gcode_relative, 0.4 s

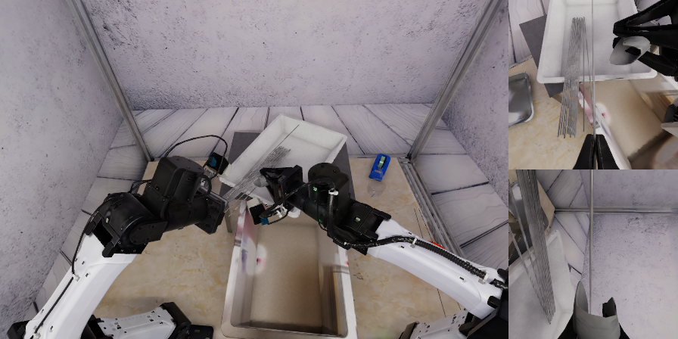R 293 73 377, 64 75 -16, 11 13 99, 21. L 208 168 371, 63 -38 -67, -50 -86 1, 2. Camera -150 43 883, 67 9 -74, 9 -100 -4

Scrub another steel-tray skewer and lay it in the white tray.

T1 G91 G1 X1.4 Y-10.5 Z1.4 A0.0 B0.0 C0.0 S18.0
T2 G91 G1 X5.8 Y-13.5 Z-28.6 A2.5 B3.9 C2.6 S0.0
